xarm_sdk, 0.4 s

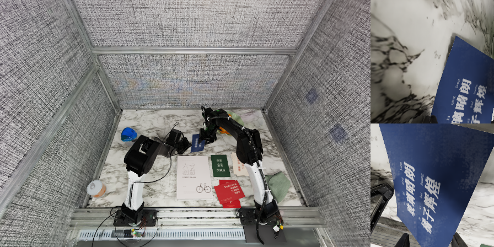R 404 -51 54, -14 34 -93, -6 -94 -33, 39. L 415 28 11, 45 -64 -62, 21 -59 78, 0. Camera -128 68 889, 64 -1 -77, -1 -100 0
right.set_servo_cartesian([403.7, -50.8, 53.7, -160.2, 8.6, -0.9])
right.set_gripper_position(361)
left.set_servo_cartesian([414.7, 28.0, 11.2, 128.5, -7.6, 29.0])
left.set_gripper_position(0)

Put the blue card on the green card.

right.set_servo_cartesian([404.8, -26.1, 81.4, -151.2, 9.5, 0.6])
right.set_gripper_position(366)
left.set_servo_cartesian([409.1, 28.4, 2.7, 129.6, -6.8, 29.4])
